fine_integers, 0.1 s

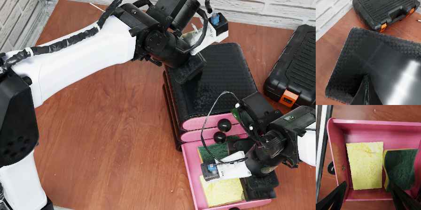R 179 -119 68, -3 17 -99, 93 37 3, 84. L 367 14 201, 36 -50 -79, -81 -59 1, 0. Camera -101 24 766, 53 9 -84, 18 -98 1
17943,-11946,6845,-16956,-24970,-1842,8372,36740,1436,20090,24227,-12241,8361,0

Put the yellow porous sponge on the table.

17683,-12294,4721,-16666,-25204,-1889,8460,36460,1799,18980,24600,-12283,7872,0
